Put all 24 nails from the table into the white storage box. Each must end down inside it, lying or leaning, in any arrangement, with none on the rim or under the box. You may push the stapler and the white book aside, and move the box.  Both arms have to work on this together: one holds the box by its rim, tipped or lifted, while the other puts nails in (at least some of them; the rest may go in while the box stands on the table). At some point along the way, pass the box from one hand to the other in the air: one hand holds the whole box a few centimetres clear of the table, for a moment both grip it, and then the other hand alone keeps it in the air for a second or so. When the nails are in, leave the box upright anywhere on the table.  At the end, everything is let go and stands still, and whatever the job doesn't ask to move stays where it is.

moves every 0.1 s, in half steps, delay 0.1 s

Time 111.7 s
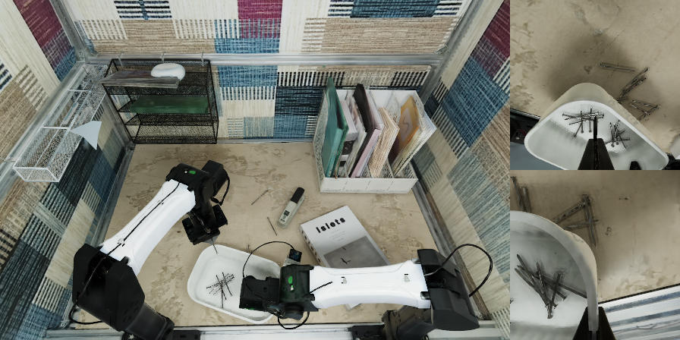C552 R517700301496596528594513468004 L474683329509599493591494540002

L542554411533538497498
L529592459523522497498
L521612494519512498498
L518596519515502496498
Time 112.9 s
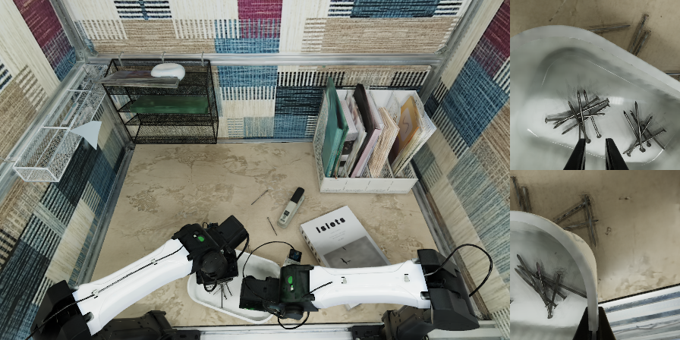C552 R517700301496596528594513468004 L483694316512599512598487514018

L568442596518496516500
L574496610520494522500
L582528621524492524500
L588560624529494521500
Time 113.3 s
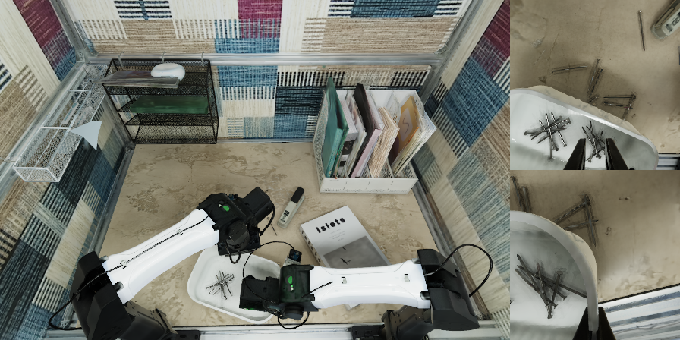C552 R517700301496596528594513468004 L495684331506597521599491513018

L593578631534494517500
L593590631533494512500
L595594631533494510500
L581594612529494505500
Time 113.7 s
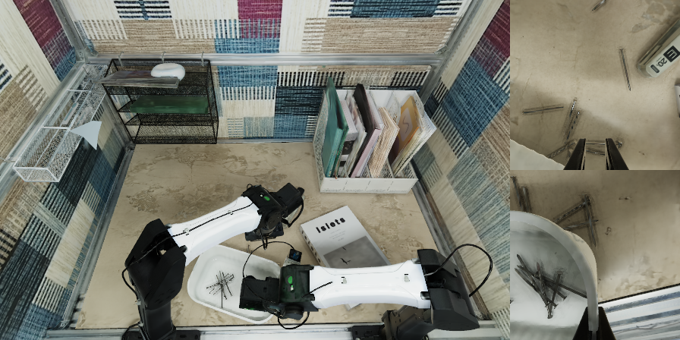C552 R517700301496596528594513468004 L508697348495595532599501514018

L563592590524496501500
L540574558517498499500
L527556540513498497500
L518534529510498497500
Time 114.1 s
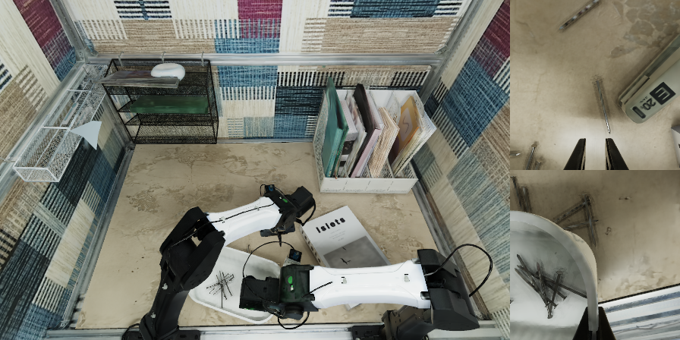C552 R517700301496596528594513468004 L516710358492592539599502515018

L510526520507498499500
L504528515
L501530512
L500530510
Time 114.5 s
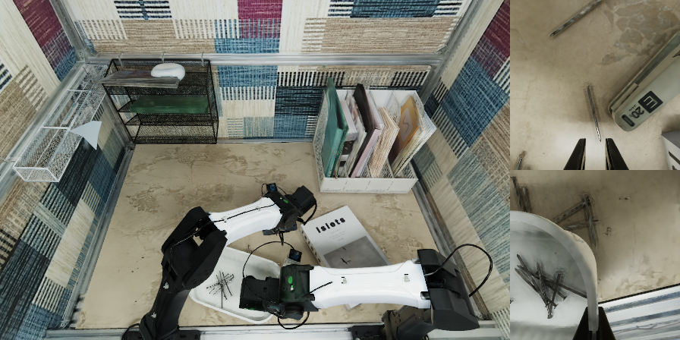C552 R517700301496596528594513468004 L518710360494591541599500516018

L500528510
L501524507
L499514506
L500506503
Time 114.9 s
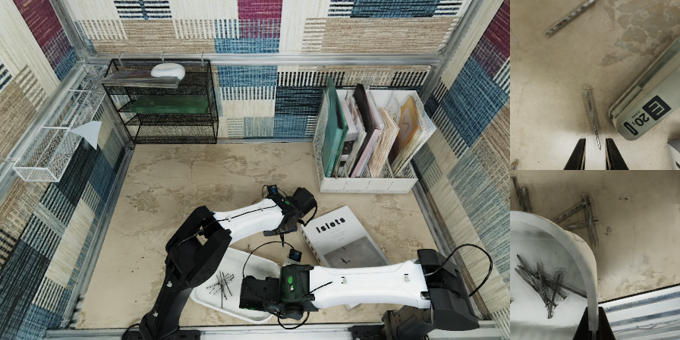C552 R517700301496596528594513468004 L518713361492591542599501516018

hold
hold
L498502497
L498502497
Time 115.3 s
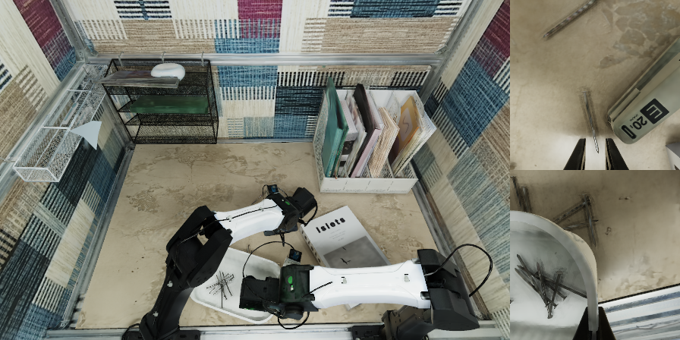C552 R517700301496596528594513468004 L518713362493590543599501516018

L498502497
L498502497
L498502497
L498502497
L496502498
L498502497
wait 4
L502520496
L504540492
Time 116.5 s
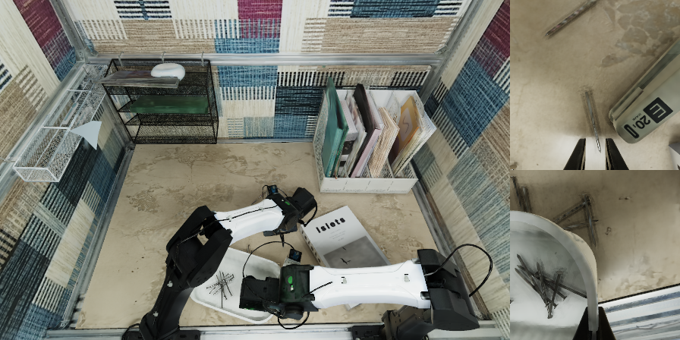C552 R517700301496596528594513468004 L518713361492590542599501516018

L505546493
L509540498
L514522504505500493500
L515518506505500493500
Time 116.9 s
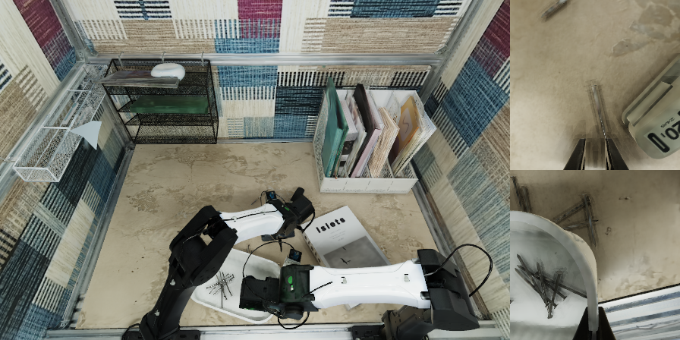C552 R517700301496596528594513468004 L516720360490591541599504516018

L511522501
L509526495
L508528494498502497481
L505528491496502498481
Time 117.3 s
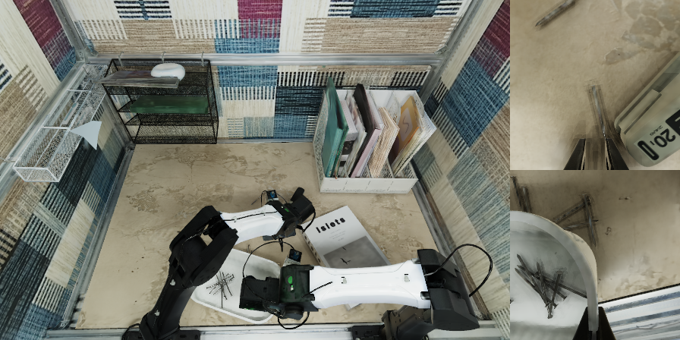C552 R517700301496596528594513468004 L518720362492589545599501516012

L501530489493502501493
L498530484491502502500
L496498485491502502500
L496466485491502502500
L499428486491502502500
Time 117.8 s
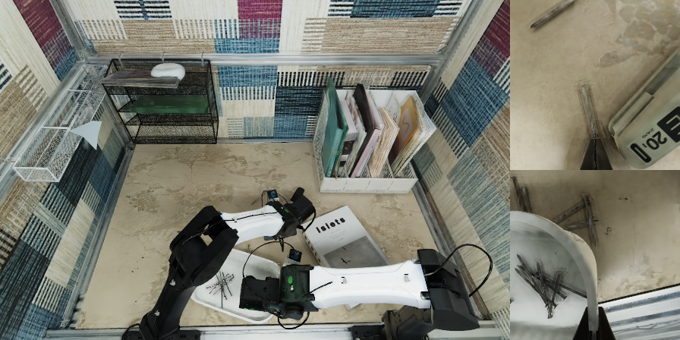C552 R517700301496596528594513468004 L518720362493589546599500516000

L501392489493502501500
L509406495
L509434495501500492500
L505462491499502493500
